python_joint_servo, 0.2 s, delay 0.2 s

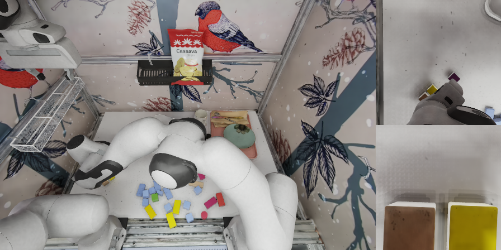R joints 60 50 12 -84 -12 133 76, 250 370 69, 0 1 -100, 71 -71 -1, 60. L joints 2 -34 4 -116 2 80 52, 339 353 578, -3 0 -100, -1 -100 0, 78. Camera -120 -58 881, 65 0 -76, -1 -100 0
right.servo_j([1.055, 0.877, 0.203, -1.460, -0.207, 2.322, 1.324])
right.gripper.move(0.060)
left.servo_j([0.042, -0.593, 0.065, -2.024, 0.040, 1.403, 0.899])
left.gripper.move(0.078)

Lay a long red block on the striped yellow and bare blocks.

right.servo_j([1.063, 0.927, 0.191, -1.410, -0.214, 2.321, 1.355])
right.gripper.move(0.054)
